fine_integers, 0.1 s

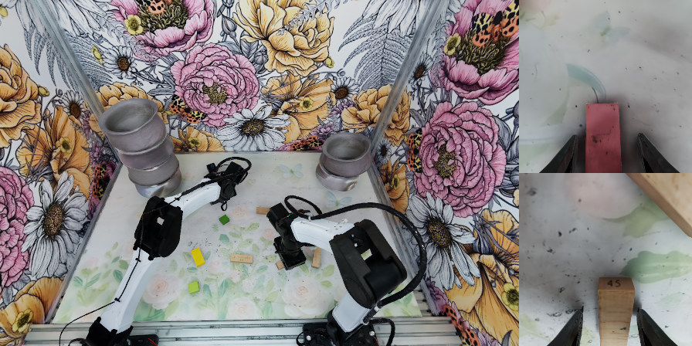R 227 -185 17, 1 1 -100, -94 -33 -1, 51. L 524 58 14, 56 26 -79, 41 -91 0, 56. Camera -121 -67 862, 66 -4 -75, -6 -100 0
22716,-18453,1684,-25480,18108,-28,5083,52413,5801,1378,-27828,-6026,-9509,5622

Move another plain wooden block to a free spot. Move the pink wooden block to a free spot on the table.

22518,-18553,1685,-25556,18172,47,5052,52423,5599,1479,-27870,-6005,-9522,5670
